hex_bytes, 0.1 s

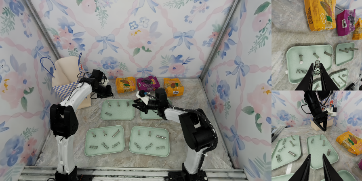R -29 720 499, -93 25 27, 29 2 96, 31. L -198 754 599, 39 86 32, 91 -41 -1, 17. Camera 878, -3 76 64, 100 3 0

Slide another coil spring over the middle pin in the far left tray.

7FF7FC809800800800A997ED7ED8258108027C9FFF
